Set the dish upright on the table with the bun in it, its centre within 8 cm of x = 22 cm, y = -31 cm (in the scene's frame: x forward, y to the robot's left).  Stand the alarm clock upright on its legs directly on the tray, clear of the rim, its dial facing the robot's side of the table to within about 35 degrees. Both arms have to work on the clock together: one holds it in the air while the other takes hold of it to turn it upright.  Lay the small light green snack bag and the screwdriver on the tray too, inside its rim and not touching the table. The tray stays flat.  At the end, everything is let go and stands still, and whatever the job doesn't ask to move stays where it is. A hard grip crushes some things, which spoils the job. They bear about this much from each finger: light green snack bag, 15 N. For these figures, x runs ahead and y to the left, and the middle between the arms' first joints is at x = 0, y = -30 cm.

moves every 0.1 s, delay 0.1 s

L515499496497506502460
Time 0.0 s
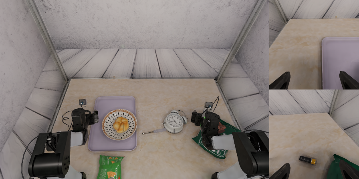C548 R598695382525538589597493476088 L428698383488544589599507510088

L531497493494512504460
L552494487490521507461
L566491484487528509483
L573491482485531511491
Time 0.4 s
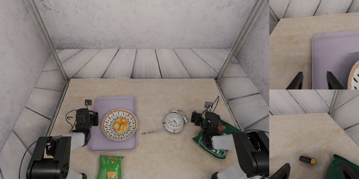C548 R598695382525538589597493476088 L441697380500550587599511493033

L575493481483533511500
L574498477481533512500
L572502475480533513500
L572504473480533513500
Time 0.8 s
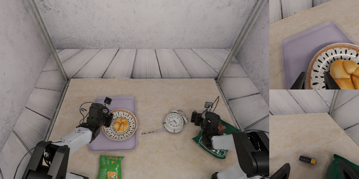C548 R598695382525538589597493476088 L463692377521560577591517462033

L571509472479533514500
L570513471479533514500
L569513470479533514500
L568513470480533514500
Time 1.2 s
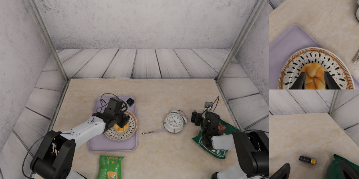C548 R598695382525538589597493476088 L487692372536575556570518431033

L568513470480534513500
L563512470481532513500
L557512470481530512500
L543510472483525511500
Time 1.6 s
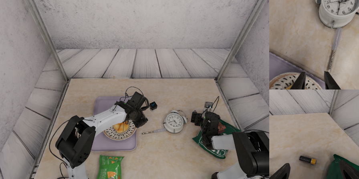C548 R598695382525538589597493476088 L511694367541586530541512410033

L532509474485521509500
L513508479489514507500
L502506484492508505500
L496504488494504504500
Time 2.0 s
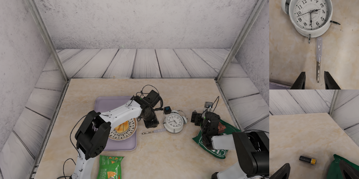C548 R598695382525538589597493476088 L523696362538591513522505402033

L497502492495503502500
L500501494496502501500
L501501496497502500500
L501501497497501500500
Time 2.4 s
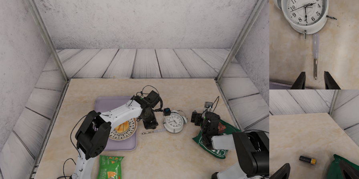C548 R598695382525538589597493476088 L522696361537592511520503402033

L500502498
hold
hold
hold
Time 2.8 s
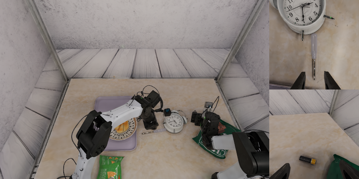C548 R598695382525538589597493476088 L522696360537593508519501402033

hold
hold
L506511503
L511522504
L517533505
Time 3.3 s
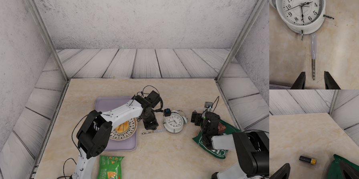C548 R598695382525538589597493476088 L523699361536593507519500402033

L520538505501501499500
L520534504
L518531503
L515524503
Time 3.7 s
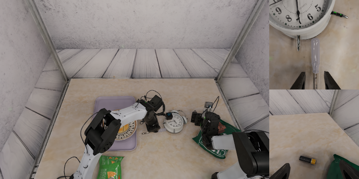C548 R598695382525538589597493476088 L527710362536593506518500402033

L512520502
L508513501
L505508500
L503505499
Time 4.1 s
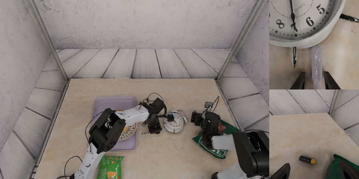C548 R598695382525538589597493476088 L530714363537593507517500402033

L502504498
L501504498
L500505497
L498505498500499502467
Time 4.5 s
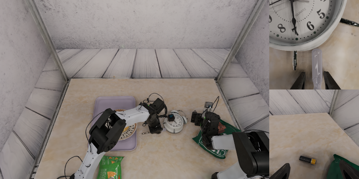C548 R598695382525538589597493476088 L531714363538592508518501402033

L498503499500499502467
L498501500501499501484
L498501500501499501484
L498501500500500501484
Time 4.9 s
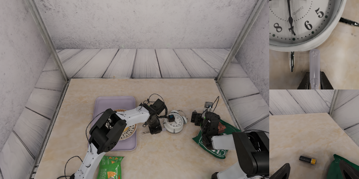C548 R598695382525538589597493476088 L531715363538592508519501402017

L497500500
L497499500
L497499500
L498499499
L498499499
L497499500
L497499500
L498499499
L499499499
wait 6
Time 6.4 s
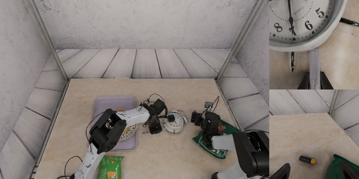C548 R598695382525538589597493476088 L531715363538592508519501402017

hold
hold
hold
L501483500
L501466500
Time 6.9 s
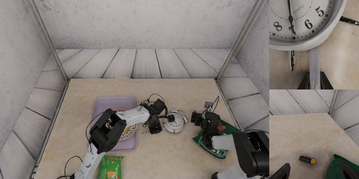C548 R598695382525538589597493476088 L530714363537593508519501402017

L501448502
L504433505503500497490
L488437519504500496490
L471447531505501496490
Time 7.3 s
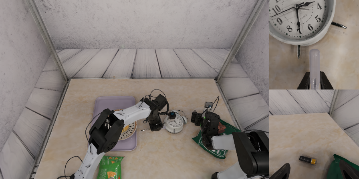C548 R598695382525538589597493476088 L530704363534594506518500402017

L451467546505501497490
L441480556504502497490
L442485558505504496490
L448486557506507495490
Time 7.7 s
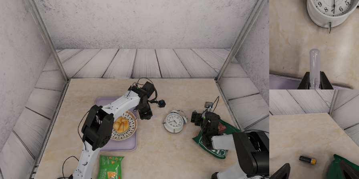C548 R598695382525538589597493476088 L510695380532594511522504402017

L452492556506508496490
L451499554504509497490
L452501551503508497490
L453500549503508497490
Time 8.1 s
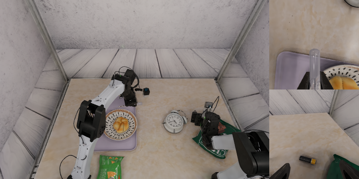C548 R598695382525538589597493476088 L491693399532593516519510402017

L461499540503507496490
L469500533502507496490
L479511521500507496490
L486521516500506496490
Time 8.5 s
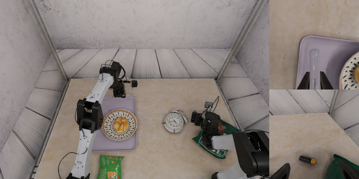C548 R598695382525538589597493476088 L477693414533592520515515402017

L494535506498504496490
L500541504499503496490
L505537505501502495490
L507522511505501494490
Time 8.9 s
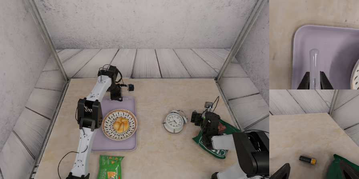C548 R598695382525538589597493476088 L474706411531594511512507401017

L508509516508501493490
L508505516508501493490
L507506513507500494490
L506508510506500494490
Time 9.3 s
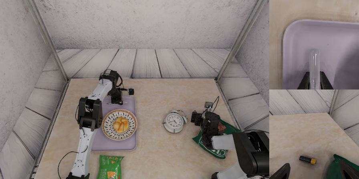C548 R598695382525538589597493476088 L474713412532594512512509401017

L504506508505500495490
L503506507504500497490
L502505506503500498514
L501504505502500498510
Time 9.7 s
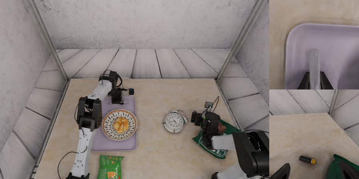C548 R598695382525538589597493476088 L475714414535592515512511401018

L501504504502499499508
L502502504
L502500504
L502498504
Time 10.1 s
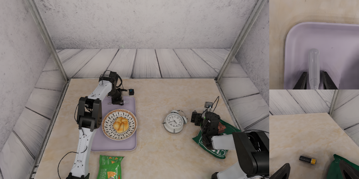C548 R598695382525538589597493476088 L475714414535592516512512401027

L496485501
L491472497
L485459491499497498500
L481446488498494497500
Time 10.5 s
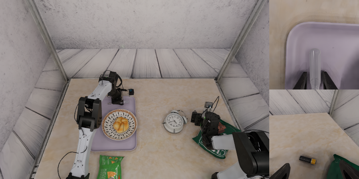C548 R598695382525538589597493476088 L474714413535593514512511401027

L482441482496486493500
L485443474492479490500
L488452466487473487500
L490460463484469486500
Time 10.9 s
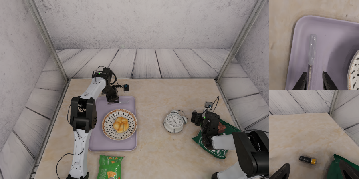C548 R598695382525538589597493476088 L467700407537592515528505404027

R495496502495495499460 L490465462483467485500
R491492503489491498460 L490466463483466485500
R484484506482484496460 L491465465484465485500
R480480508477479495471 L491466467484465485500
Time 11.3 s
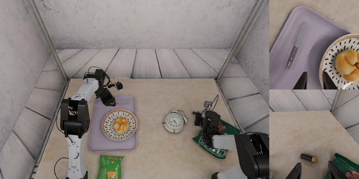C548 R597692384520543588598491482040 L463694394542590512556485419027

R477492503470475494480 L492470467484465484508
R476509496464473493494 L492474468484465484508
R476521490461472493500 L492479468485465485505
R476526488460472493500 L492481470486465485500
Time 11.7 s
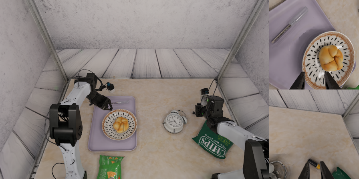C548 R592683389506558581599485504020 L459690383547588510575467442034

R477526486460472493500 L492484471486465485500
R478522485461471493500 L491487472486465485500
R478518484463471493500 L491490473486465485500
R479516482463472494500 L491492473486465485500
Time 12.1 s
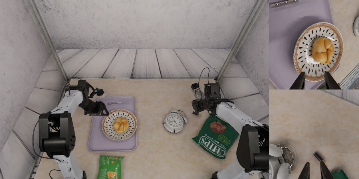C548 R587686393494581558593484533020 L456689371552584513584451477034

R479515480464473495500 L492492475487467486500
R479513479465474495500 L492492477488468487500
R482511476470478496500 L494491483491474488500
R486510475474481497500 L496491488493479490500
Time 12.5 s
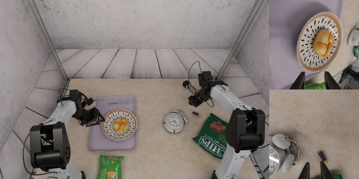C548 R581688396489595528580492559020 L452690360556581519580442516034

R491508474480487499500 L499490496496487493500
R494505478486492500500 L501491500499492495500
R495504481490495501500 L502491502501496496500
R495503486493496501500 L502491501502497496500
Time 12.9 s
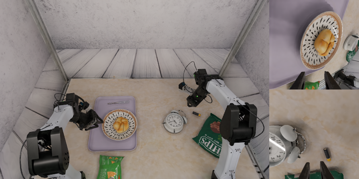C548 R580689393489598515575498566020 L452690358557580521575440527034

R495502490495497501500 L502491501502498497500
R495502492496497501500 L502491501502498497500
R495501494496498501500 L501492501
R497501496497498501500 L501495501
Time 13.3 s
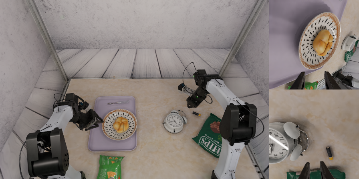C548 R579689391489599512573500568020 L452688359558578523574438527034

R499501498 L500498501
R500502498
hold
hold
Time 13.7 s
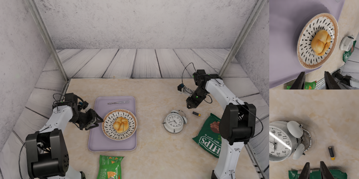C548 R578689390488599510572502569020 L452688359559578523573437527034

hold
R497513502 L499514501
R493526503 L498529501
R490538503 L498544501
R488544505 L498552502
